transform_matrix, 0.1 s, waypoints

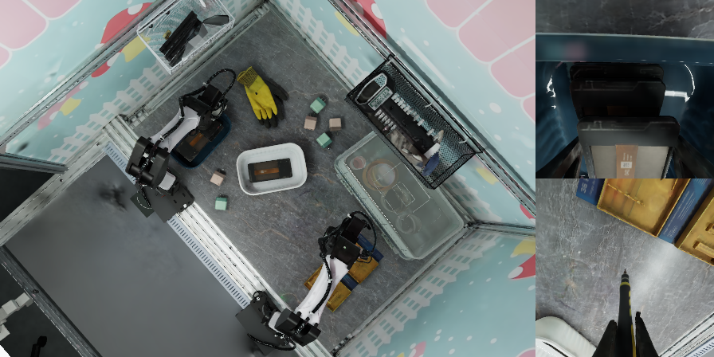R 323 -194 152, -2 0 -100, -84 -55 2, 15. L 236 386 46, -6 -5 -100, 20 -98 3, 73. Camera 247 42 1517, 3 4 -100, 78 -62 0
right matrix: 0.548 -0.836 -0.021 0.323 -0.836 -0.548 -0.003 -0.194 -0.009 0.019 -1.000 0.152; gripper: 0.015
left matrix: 0.977 0.204 -0.060 0.236 0.202 -0.978 -0.046 0.386 -0.068 0.032 -0.997 0.046; gripper: 0.073

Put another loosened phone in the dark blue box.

right matrix: 0.546 -0.837 -0.018 0.323 -0.837 -0.546 0.001 -0.194 -0.010 0.014 -1.000 0.152; gripper: 0.001
left matrix: 0.977 0.211 -0.005 0.249 0.211 -0.977 -0.005 0.394 -0.006 0.004 -1.000 0.056; gripper: 0.032
